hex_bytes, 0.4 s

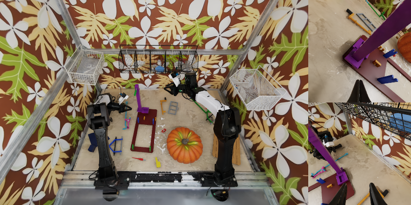R 89 635 645, -80 38 46, 54 13 83, 35. L -186 816 591, 89 43 12, 35 -51 -78, 0. Camera 881, 0 78 63, 100 0 0

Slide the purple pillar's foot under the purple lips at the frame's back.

8058027FC8008008009CA7BD7998B17D57DAB27FFF
